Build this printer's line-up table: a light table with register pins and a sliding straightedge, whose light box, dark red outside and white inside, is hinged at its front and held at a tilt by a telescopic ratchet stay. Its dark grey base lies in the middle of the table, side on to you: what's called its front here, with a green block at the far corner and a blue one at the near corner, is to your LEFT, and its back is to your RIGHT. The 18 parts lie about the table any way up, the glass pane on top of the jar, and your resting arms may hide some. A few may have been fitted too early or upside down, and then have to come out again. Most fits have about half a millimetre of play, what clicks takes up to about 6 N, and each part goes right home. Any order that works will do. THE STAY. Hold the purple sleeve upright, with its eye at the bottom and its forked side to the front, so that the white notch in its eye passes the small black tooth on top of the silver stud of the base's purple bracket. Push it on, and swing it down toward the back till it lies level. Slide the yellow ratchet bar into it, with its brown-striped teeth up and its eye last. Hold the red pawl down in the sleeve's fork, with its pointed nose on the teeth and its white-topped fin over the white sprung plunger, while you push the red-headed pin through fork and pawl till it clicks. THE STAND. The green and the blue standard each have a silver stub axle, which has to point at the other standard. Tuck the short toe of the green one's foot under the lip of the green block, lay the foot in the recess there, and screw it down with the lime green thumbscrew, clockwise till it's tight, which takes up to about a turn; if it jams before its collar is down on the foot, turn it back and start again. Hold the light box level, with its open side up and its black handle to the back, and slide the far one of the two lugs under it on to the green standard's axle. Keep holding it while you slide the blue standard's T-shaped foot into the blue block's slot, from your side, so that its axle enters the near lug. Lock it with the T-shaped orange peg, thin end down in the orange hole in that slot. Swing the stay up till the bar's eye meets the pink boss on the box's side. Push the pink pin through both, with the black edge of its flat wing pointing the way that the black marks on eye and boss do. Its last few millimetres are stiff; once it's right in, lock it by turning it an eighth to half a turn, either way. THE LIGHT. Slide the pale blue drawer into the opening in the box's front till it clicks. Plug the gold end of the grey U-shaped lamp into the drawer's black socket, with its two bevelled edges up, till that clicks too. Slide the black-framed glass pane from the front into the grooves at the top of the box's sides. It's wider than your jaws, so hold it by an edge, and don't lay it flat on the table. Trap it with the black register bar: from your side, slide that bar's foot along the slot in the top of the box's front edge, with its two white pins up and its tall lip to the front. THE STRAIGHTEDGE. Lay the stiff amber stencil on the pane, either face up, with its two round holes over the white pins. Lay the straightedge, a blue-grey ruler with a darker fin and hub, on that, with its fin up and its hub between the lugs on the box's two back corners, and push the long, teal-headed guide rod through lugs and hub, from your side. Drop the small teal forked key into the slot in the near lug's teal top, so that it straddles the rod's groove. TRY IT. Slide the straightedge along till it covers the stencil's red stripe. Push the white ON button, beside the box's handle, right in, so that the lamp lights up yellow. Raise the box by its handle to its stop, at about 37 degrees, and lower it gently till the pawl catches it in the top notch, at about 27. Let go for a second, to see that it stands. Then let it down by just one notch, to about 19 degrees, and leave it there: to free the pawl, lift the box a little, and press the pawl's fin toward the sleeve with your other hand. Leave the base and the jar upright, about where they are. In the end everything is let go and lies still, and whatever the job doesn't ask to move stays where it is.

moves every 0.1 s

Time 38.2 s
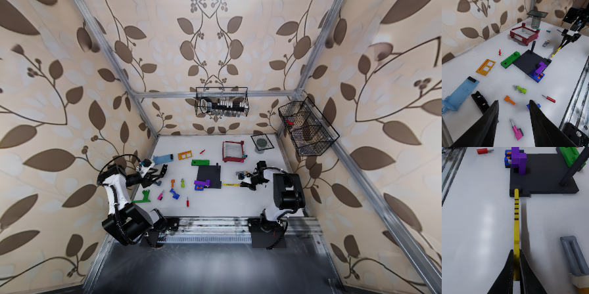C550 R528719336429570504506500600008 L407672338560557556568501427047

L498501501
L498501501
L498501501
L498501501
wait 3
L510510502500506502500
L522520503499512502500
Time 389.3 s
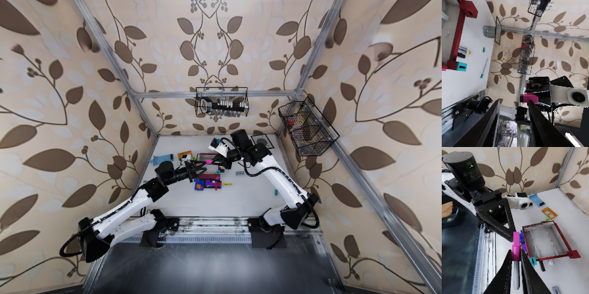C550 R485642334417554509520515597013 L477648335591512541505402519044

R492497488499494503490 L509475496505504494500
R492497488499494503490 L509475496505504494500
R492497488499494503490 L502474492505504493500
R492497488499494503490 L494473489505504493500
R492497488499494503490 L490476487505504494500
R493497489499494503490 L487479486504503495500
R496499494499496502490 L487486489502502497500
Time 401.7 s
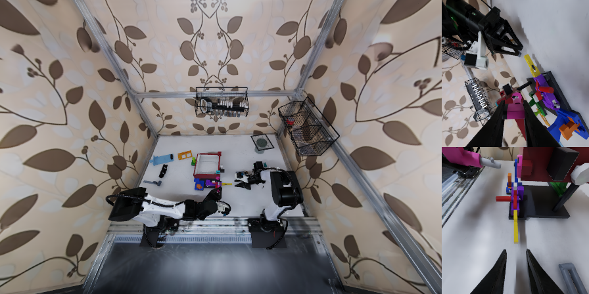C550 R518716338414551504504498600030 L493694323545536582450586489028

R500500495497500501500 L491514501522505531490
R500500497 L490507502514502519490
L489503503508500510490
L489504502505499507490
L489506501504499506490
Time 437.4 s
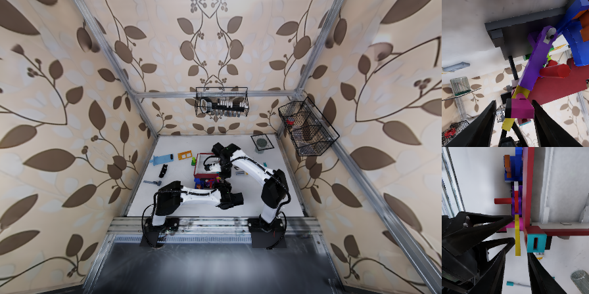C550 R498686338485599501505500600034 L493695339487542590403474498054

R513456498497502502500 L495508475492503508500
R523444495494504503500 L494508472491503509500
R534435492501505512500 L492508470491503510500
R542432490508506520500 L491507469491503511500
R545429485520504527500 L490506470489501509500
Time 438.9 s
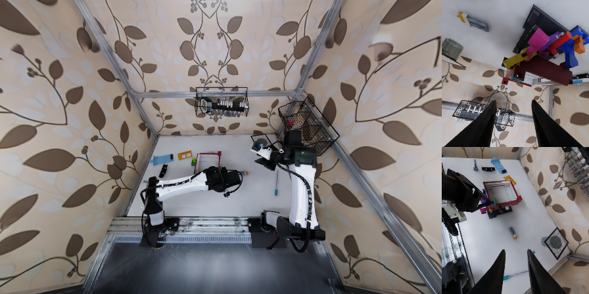C550 R542644338446571546543477587034 L490671341495568573410529467054

R529558480484506519500 L445504489473467471500
R527563484489507523500 L435517493477462474500
R525562488494508524500 L430525496479459476500
R520554493504508519500 L429528498482457477500
R517546498512507512500 L433526499486456475500
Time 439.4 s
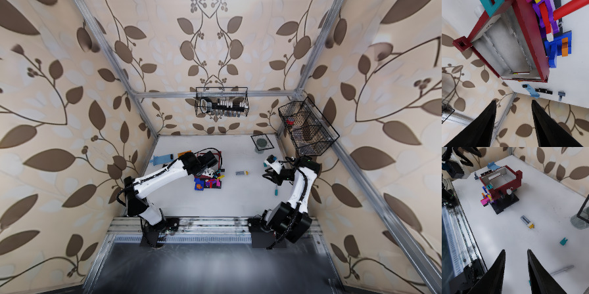C550 R555671332436564542560508579034 L460672352483578560456549424054

R510525502515504505500 L437524501489456474500
R504507504513501501500 L439523502491456473500
R499495504511499500500 L442522504493457472500
R497495501507500501500 L445522505495457472500
R497497500505500502500 L449522506497458472500
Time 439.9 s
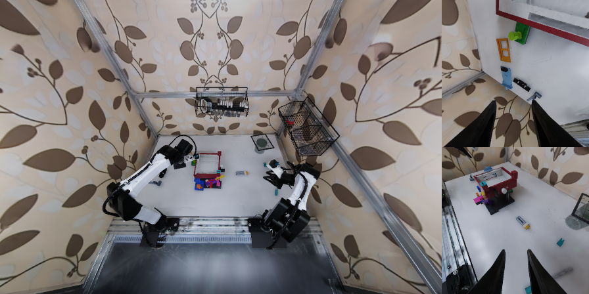C550 R557675333435558549561501579034 L427676363469582548526556421054

R497498499503500502500 L452522508499458471500
R497499498 L454522510501459471500
R498500498 L456523513502459471500
R499500498 L459526516503459471500
L461526521504459470500
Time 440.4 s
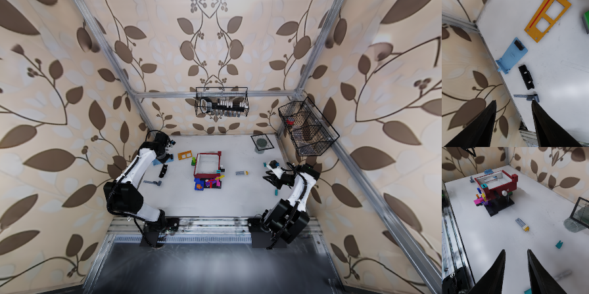C550 R557675333435556551561500579034 L395680372461585536578551464054

L461524525507459470500
L461523528510459471500
L465537527507465470500
L470551525505472469500
L480567521501483467500
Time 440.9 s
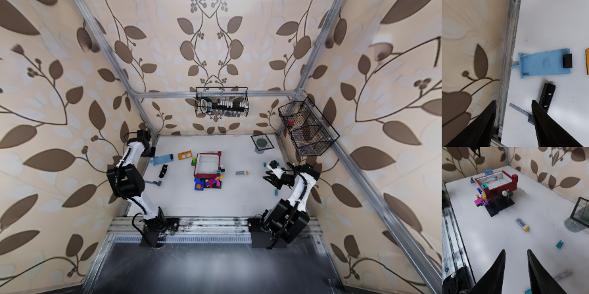C550 R556675333434556551561500579034 L365690383463589526592533520054

L489576519499492467500
L501570519500499468500
L509560519501503471500
L521536516503505477500
L530517513503507482500
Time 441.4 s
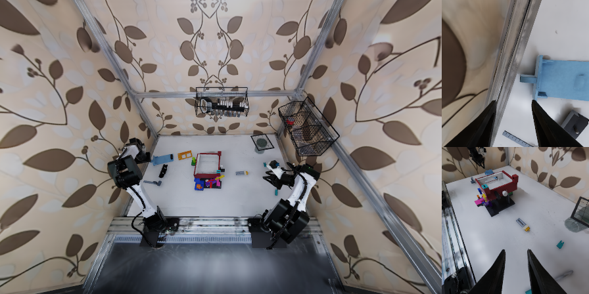C550 R556675333434556551561501579034 L352713386479596521594514532054

L536505509502508485500
L536504507501508486500
L536506504500507486500
L535507503499507487500
L533507501499507488500
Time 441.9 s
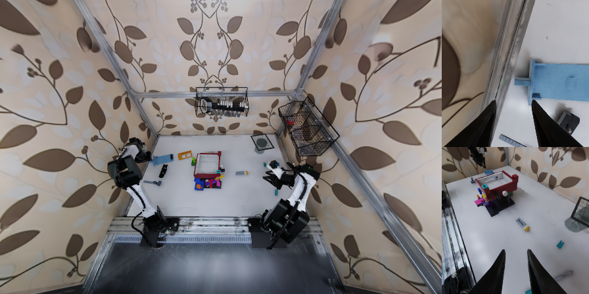C550 R556675333434556551561501579034 L354713388484596524595509530054

L527506500499505489500
L519505498499504492500
L511504497499502494500
L506504498499501497500
L503503498
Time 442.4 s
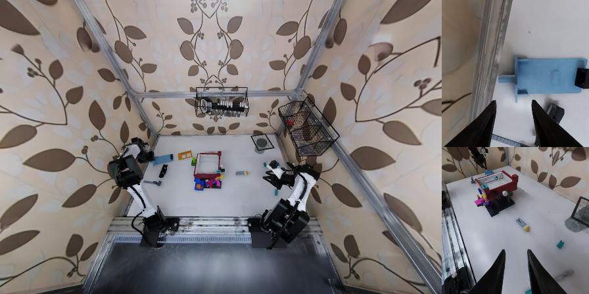C550 R556675333434556550561501579034 L360714389492597524597501526054

L501503499
L500503499
L500503499
L500503499
L500502499
hold
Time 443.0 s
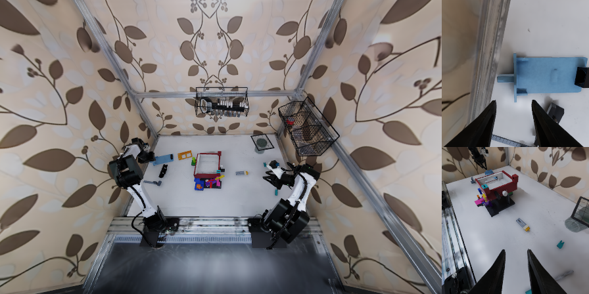C550 R556675333434556550561501579034 L361714388493597524597501526054

hold
hold
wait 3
L499508502500500500477
L500515504499500501477
L500515504499500501488
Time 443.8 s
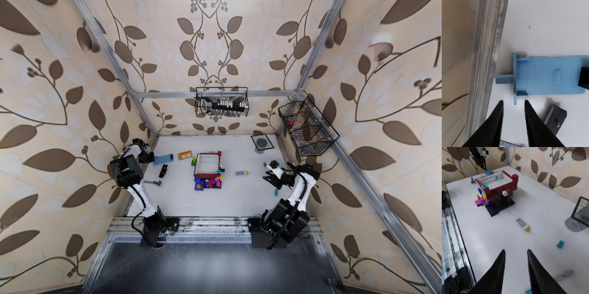C550 R556675333434556550561501579034 L361717388493597522597501525032

L499514505
L497509506
L496508507
L496505506
L497505505
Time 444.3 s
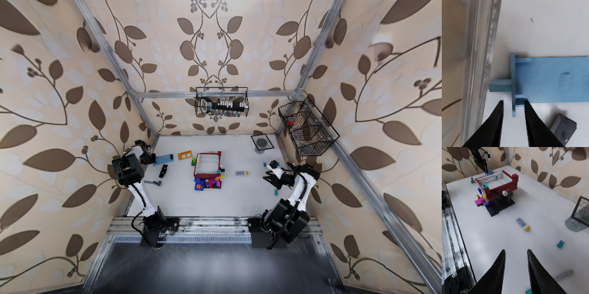C550 R556675333434556550561501579034 L361722389493598521597501525032

L497505505
L497506505
L498508505
L498506504
L498503504
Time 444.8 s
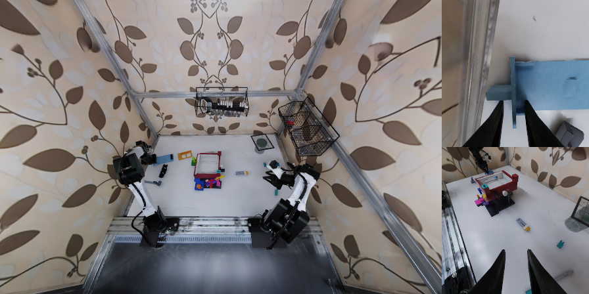C550 R556675333434556550561501579034 L361725390493597522597502525032

L498500503
L498499502
L499499502
L499499502
L499499502
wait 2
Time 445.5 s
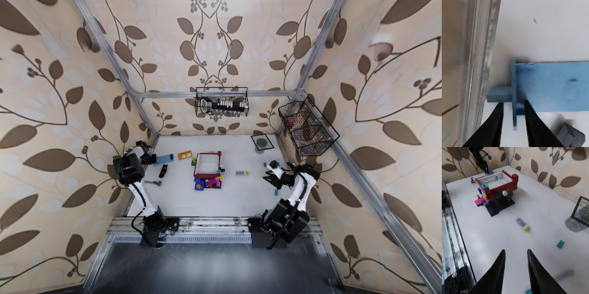C550 R556675333434556550561501579034 L360725391492597522597502525032

hold
L500500500501499500469
L500500500500499500469
L500500500500500500488
hold
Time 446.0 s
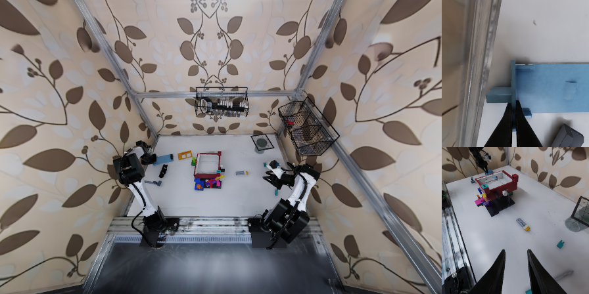C550 R556675333434556550561501579034 L361725391493597523597501525005

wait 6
L499487499
L499475499
L505460490
L512446482
L525439465503500499496
L535436451504500499496
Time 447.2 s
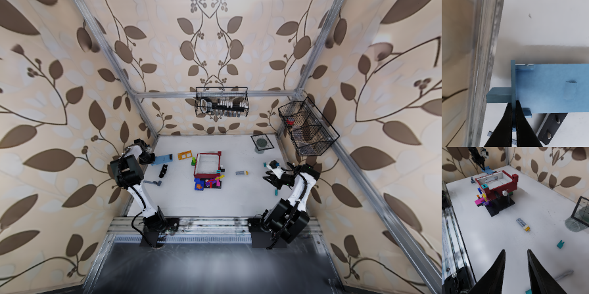C550 R556675333434556550561501579034 L364714383491598519597504525005

L542447438503500498496
L544459435503499498496
L544476434502499497496
L544488434502498497496
L543502436503498498496
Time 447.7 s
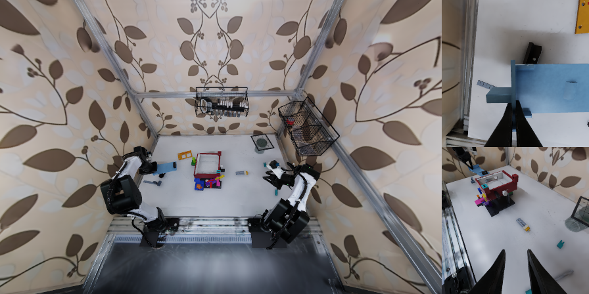C550 R556675333434556550561501579034 L381704355492598519597503524005

L542512437503498498496
L539522443504498498496
L535527450505497498496
L529526462506496499496
L525523470507496499496
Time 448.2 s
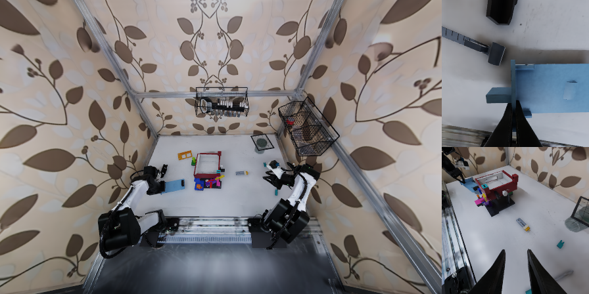C550 R556675333434556550561501579034 L397716328493598516597503522005

L514510489507496499496
L506501501507495499496
L500495509506496499496
L501495509505497498496
L501495507505498498496
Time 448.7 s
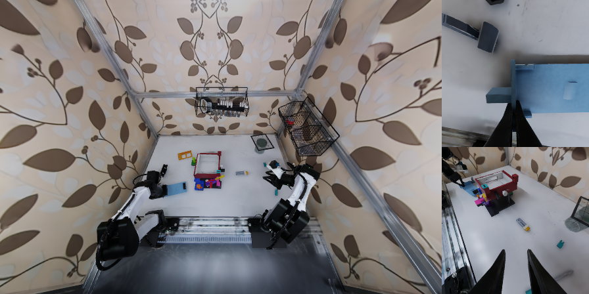C550 R556675333434556550561501579034 L399719326492598518597504524005

L502495506505498498496
L502496506504499498496
L502497504503499498496
L501498503
L501499502
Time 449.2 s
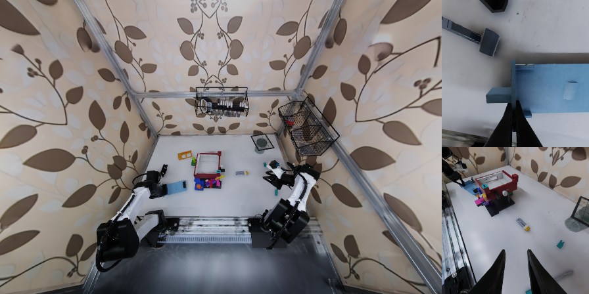C550 R556675333434556550561501579034 L400718327492597521597502526005

L501499501
hold
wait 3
L499504501
L499509501
L500509501
